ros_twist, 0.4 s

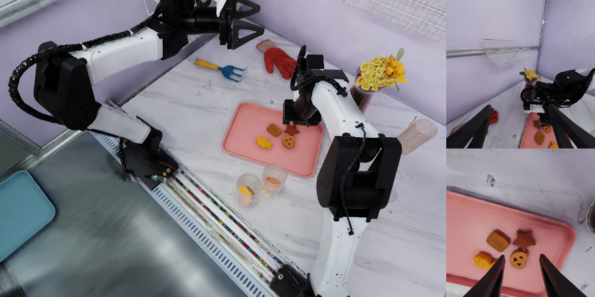R 378 23 69, 17 15 -97, 62 -78 -1, 53. L 360 202 344, 70 -72 -1, -72 -70 2, 83. Camera -89 -114 716, 33 33 -88, 68 -73 -2

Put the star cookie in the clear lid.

right_twist: {linear: {x: 0.001, y: 0.000, z: 0.000}, angular: {x: 0.00, y: 0.00, z: 0.00}}
right_gripper: {position: 0.054}
left_twist: {linear: {x: 0.000, y: 0.000, z: 0.000}, angular: {x: 0.00, y: 0.00, z: 0.00}}
left_gripper: {position: 0.084}
